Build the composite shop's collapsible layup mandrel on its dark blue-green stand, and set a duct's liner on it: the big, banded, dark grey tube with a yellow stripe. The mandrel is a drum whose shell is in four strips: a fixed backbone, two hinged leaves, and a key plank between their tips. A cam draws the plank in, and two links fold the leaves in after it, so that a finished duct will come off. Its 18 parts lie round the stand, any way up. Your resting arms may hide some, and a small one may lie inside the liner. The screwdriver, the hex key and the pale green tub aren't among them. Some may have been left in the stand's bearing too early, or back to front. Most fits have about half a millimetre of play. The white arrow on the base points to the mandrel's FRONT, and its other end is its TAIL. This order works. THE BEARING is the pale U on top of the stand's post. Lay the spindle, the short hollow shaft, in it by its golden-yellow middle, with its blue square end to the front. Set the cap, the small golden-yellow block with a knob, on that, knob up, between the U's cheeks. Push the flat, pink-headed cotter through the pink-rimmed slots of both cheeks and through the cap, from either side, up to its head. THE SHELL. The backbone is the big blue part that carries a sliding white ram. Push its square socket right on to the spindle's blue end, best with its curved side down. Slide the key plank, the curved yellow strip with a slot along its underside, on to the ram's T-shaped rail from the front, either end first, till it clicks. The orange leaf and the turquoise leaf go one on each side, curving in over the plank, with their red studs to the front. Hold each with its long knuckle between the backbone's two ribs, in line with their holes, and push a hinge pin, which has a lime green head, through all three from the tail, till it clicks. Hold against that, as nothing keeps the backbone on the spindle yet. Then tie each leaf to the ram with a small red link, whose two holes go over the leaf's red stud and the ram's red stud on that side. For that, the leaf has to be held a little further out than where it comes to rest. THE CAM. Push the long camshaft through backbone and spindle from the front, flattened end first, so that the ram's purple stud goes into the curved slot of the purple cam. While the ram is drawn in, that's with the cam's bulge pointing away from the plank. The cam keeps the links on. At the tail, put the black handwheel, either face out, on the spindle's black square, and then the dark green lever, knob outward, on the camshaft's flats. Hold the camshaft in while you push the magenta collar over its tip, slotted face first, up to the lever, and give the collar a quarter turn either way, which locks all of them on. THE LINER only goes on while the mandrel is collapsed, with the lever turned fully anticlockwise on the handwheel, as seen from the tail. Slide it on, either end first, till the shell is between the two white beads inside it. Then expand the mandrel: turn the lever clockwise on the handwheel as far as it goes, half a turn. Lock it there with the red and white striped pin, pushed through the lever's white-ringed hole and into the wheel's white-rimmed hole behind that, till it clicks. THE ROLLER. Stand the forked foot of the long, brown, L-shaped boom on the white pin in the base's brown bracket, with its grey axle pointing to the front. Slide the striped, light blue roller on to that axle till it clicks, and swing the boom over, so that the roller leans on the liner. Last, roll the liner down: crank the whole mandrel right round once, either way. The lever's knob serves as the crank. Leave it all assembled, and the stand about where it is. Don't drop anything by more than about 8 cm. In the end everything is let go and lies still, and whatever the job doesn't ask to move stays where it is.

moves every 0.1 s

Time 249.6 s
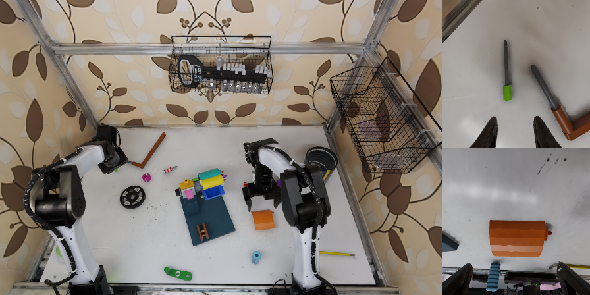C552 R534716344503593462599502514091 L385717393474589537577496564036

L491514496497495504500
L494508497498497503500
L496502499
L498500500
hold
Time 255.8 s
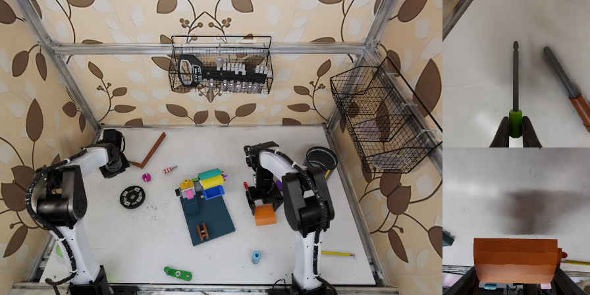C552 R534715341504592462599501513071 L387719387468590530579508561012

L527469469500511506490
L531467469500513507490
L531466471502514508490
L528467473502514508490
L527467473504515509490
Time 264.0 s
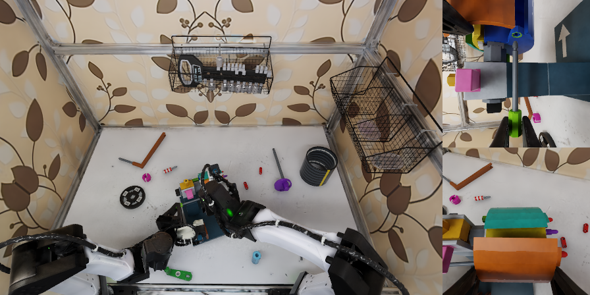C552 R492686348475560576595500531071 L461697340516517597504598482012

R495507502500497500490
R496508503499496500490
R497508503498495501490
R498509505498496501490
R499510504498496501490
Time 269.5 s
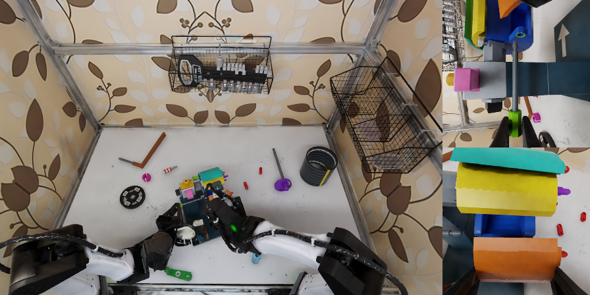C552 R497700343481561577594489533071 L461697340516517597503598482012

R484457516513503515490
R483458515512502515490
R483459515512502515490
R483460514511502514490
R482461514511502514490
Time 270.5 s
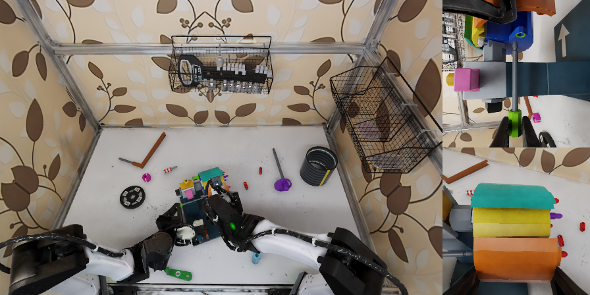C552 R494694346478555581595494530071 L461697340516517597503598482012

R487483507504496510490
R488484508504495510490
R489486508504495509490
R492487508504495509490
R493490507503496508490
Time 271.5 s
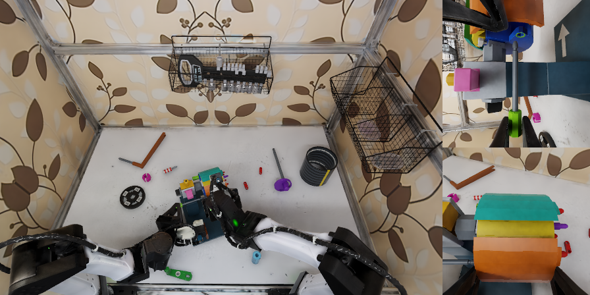C552 R493693348472553580594499534071 L461697340516517597503598482012

R495491503503498505490
R495491503503498505490
R495492503503498505490
R496491503503499505490
R496491503503499504490
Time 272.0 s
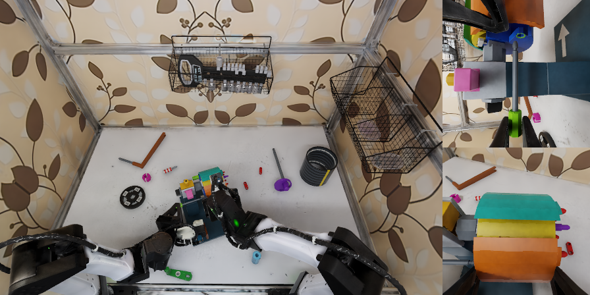C552 R492694349470552580593500536071 L461697340516517597503598482012

R496491502503500504490
R496491502502500504490
R496491502502500503490
R496491502502500503490
R499495500501500502490
R501499498500500500490
R503499495
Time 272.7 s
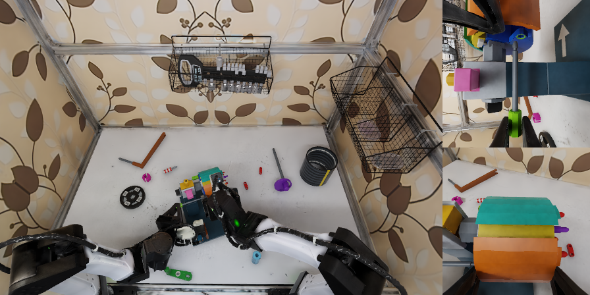C552 R492692349468550580593501536071 L461697340516517597503598482012

R505502492498500498490
R508504489498501497490
R510506487497501496490
R509507489499502496490
R508508493501504496490
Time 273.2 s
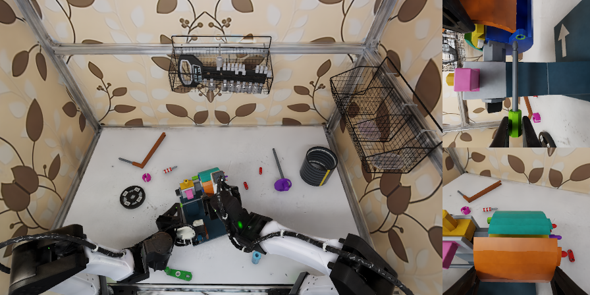C552 R492687348465545582593504537071 L461697340516517597503598482012

R509511496501506495490
R509512498502507495490
R509513498501506495490
R509517497501506494490
R509520497499505493490
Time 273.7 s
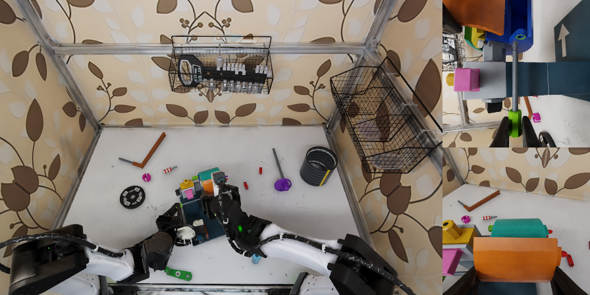C552 R491684348467538587594505534071 L461697340516517597503598482012

R508522497497504492490
R508523498496503491490
R508524498495503491490
R508524498495503491490
R508524499495503491490
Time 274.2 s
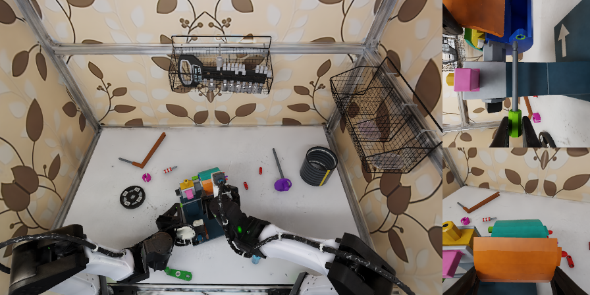C552 R491684348468537587594505533071 L461697340516517597503598482012

R508523499495503491490
R507523499496503491490
R507522498496502492490
R506521498496503492490
R507521498495503492490
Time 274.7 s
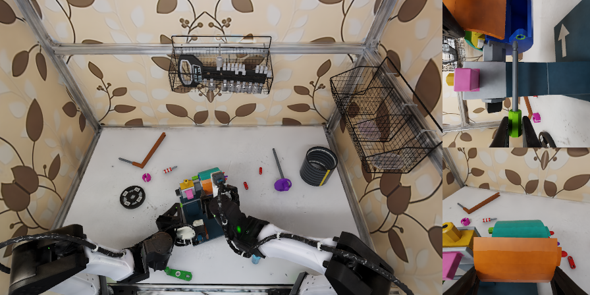C552 R491684349468536587594505533071 L461697340516517597503598482012

R506523498495503491490
R506522497495502491490
R505521497495502491490
R504520497495502492490
R504520498495502492490
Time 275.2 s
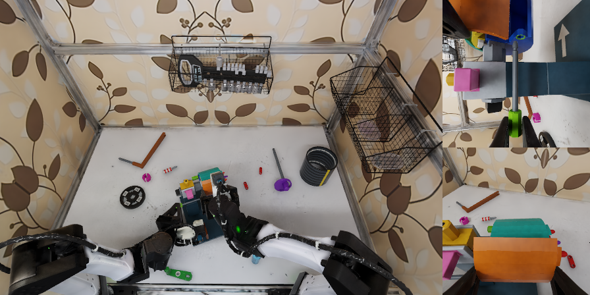C552 R491686349468537587594505533071 L461697340516517597503598482012

R503519498495500493490
R502518499496498494490
R503517500496497494490
R503519500496497494490
R506522500495497493490
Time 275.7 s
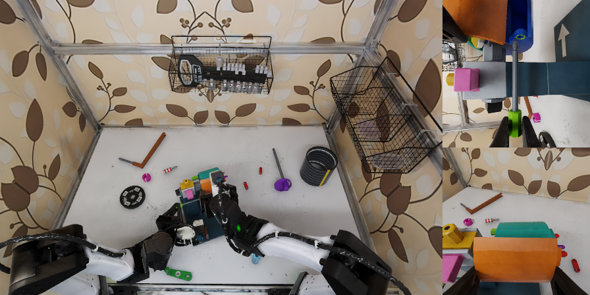C552 R489684350465536587593507535071 L461697340516517597503598482012

R507524500494498493490
R508526500494499492490
R509526500494499492490
R508526499494500492490
R508525498494500492490
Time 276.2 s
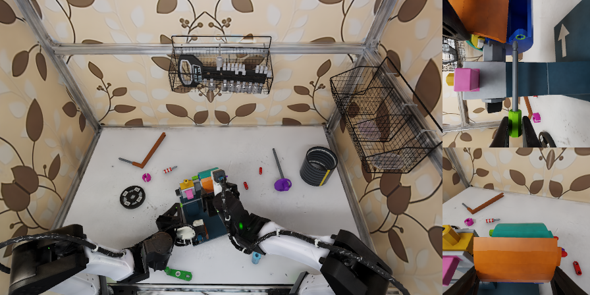C552 R490685351463536586592508537071 L461697340516517597503598482012

R507524497495501492490
R507524497495501492490
R507524497495501491490
R507524497495501491490
R507522497495501492490
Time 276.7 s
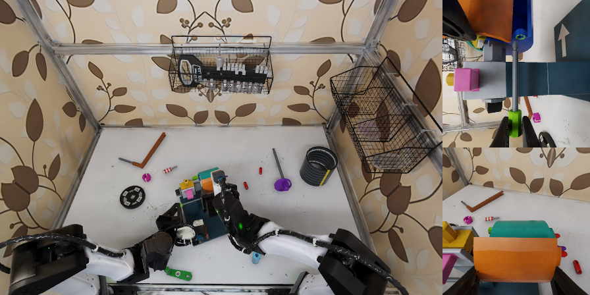C552 R490687351463537585592507538071 L461697340516517597503598482012

R507518497496501493490
R506515497496501494490
R506515497496501494490
R505514497496501495490
R504513497496500496490
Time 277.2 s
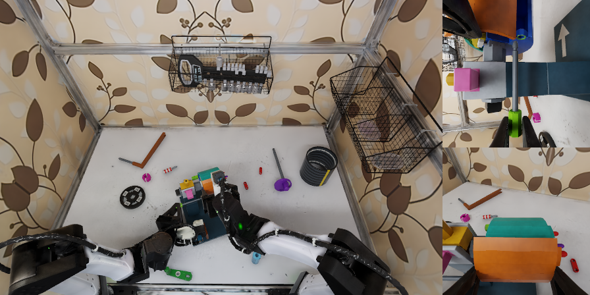C552 R491688351464538585593505537071 L461697340516517597503598482012

R504512497496500496490
R503511497497500497490
R503511497497500497490
R502510498497500497490
R502510498497500497490
R502509498497500497490
R502509498497500497490
R502509498498500497490
R502509498498500497490
R502509498498500497490
R502509498498500497490
R502509498498500497490
R502509498498500497490
R502509498498500497490
R502509498498500497490
R502505497498500498490
R502502497499500499490
R503500494
R504498492
R504494490
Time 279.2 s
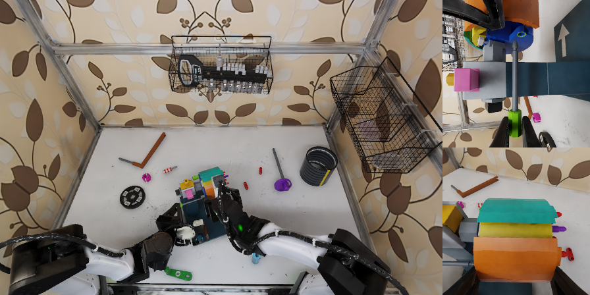C552 R494695348469548582593499537071 L460697340516517597503598482012

R501477493505501505490
R493460501511502512490
R488452506514503516490
R487454509514504516490
R487456510514504515490
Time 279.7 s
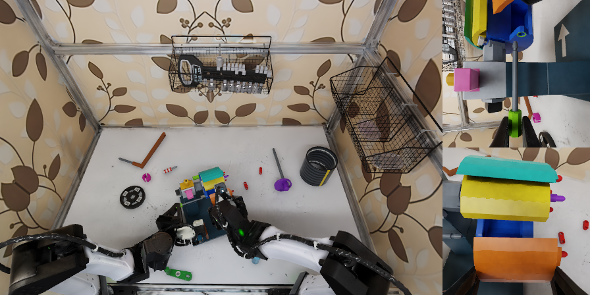C552 R498700345474553581593492535071 L460697340516517597503598482012

R486457510514504515490
R486460510513504515490
R485462510513504515490
R484464509512503515490
R483462510512502515490
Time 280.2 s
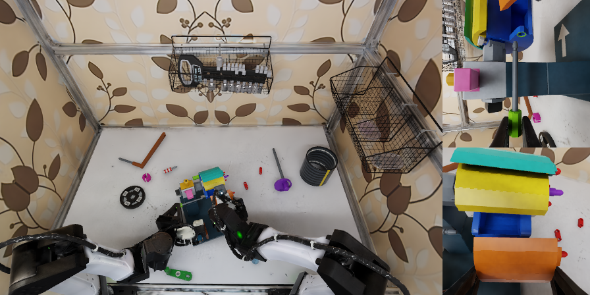C552 R498701344478553582594489533071 L460697340516517597503598482012

R482459512513502517490
R481457513513502517490
R481457513513501518490
R480456513513501518490
R480455513513501518490
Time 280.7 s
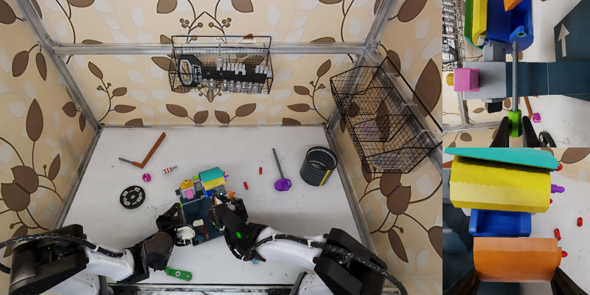C552 R499702344479553582594488532071 L460697340516517597503598482012

R480456513513501518490
R479456513513501518490
R479455513513501518490
R479457513512501517490
R479459512511500517490
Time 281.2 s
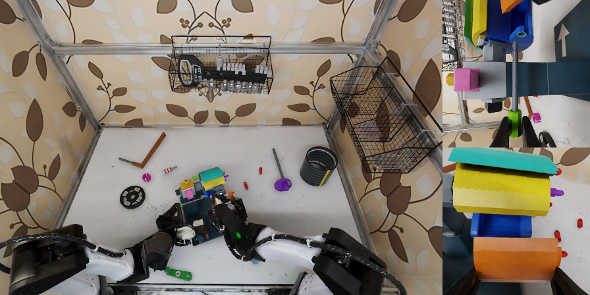C552 R498702345479552583594488531071 L460697340516517597503598482012

R479459512511500517490
R478459512511500517490
R477459512511500517490
R477459512511500516490
R477458512511500517490
R477456512512500517490
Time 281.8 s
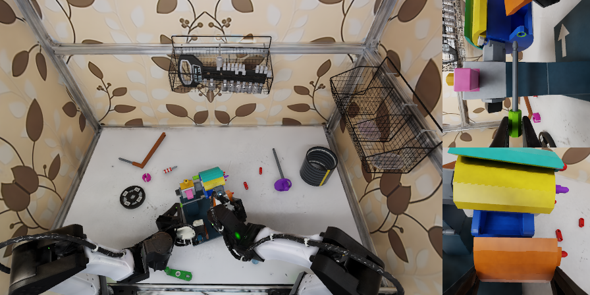C552 R498702344479552582594488532071 L460697340516517597503598482012

R477456513512500517490
R476456514511499518490
R476456514511497518490
R476456515511496519490
R477456515511495519490
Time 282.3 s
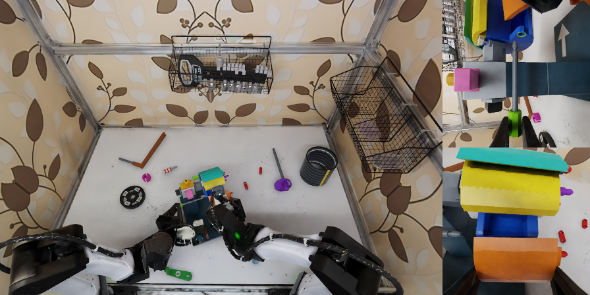C552 R496702345477552582594490533071 L460697340516517597503598482012

R479458516511495518490
R481459516510495517490
R482461515510496516490
R483463515510497515490
R483463513511497515490
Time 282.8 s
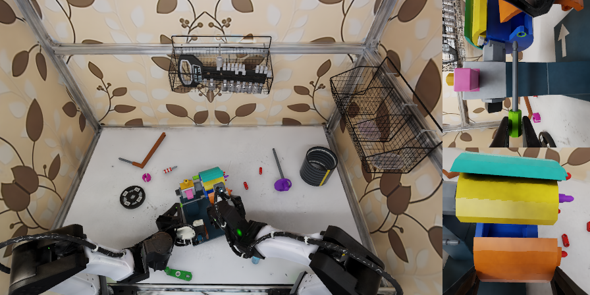C552 R496702346473552581594494535071 L460697340516517597503598482012

R483463513511497514490
R483463512511497514490
R484464511510498513490
R484465510510498513490
R484465510510498513490
